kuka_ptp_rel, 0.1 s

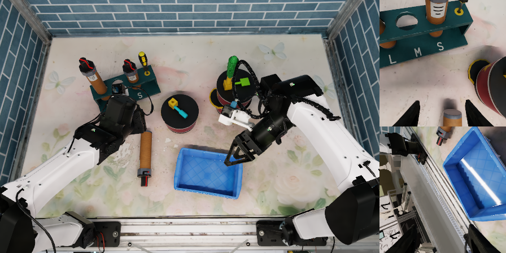R joints 18 92 78 -92 -46 -29, 181 -119 196, -41 63 -66, 45 -48 -75, 63. L joints -27 84 48 -17 -14 -29, 346 173 96, 63 -6 -77, 7 -99 13, 59. Camera 10 -12 845, 37 1 -93, 0 -100 -1

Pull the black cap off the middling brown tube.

R: PTP_REL {A1 0.00, A2 0.00, A3 -0.05, A4 0.04, A5 -0.09, A6 -0.05}
R: GRIP(63.4)
L: PTP_REL {A1 -0.25, A2 -1.38, A3 0.24, A4 -4.00, A5 1.87, A6 -0.64}
L: GRIP(60.3)
